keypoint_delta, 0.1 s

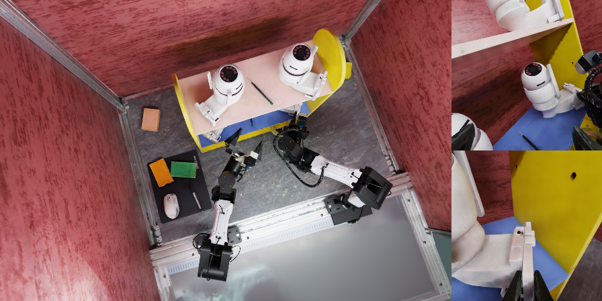R 289 1135 318, 22 18 96, 98 -2 -22, 10. L 85 1022 201, 49 -15 86, 82 40 -40, 91. Camera 1328, 0 99 15, 100 0 0

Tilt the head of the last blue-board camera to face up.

R501494500510502497491502501 L500500500504502498496498502
